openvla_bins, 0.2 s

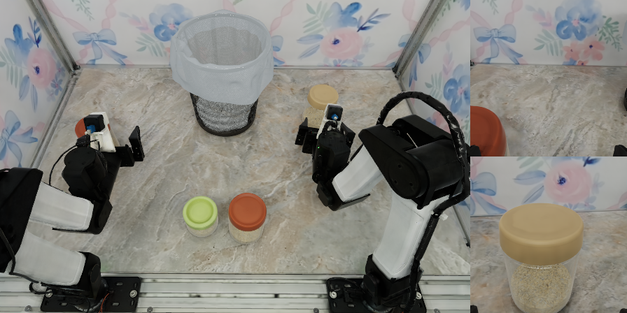R 242 -87 823, 19 -71 68, 98 15 -11, 94. L -293 -63 753, -1 -76 65, 100 -1 0, 94. Camera 714, 0 -56 -83

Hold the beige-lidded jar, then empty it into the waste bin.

128 120 134 134 127 127 255 128 128 128 128 128 128 255
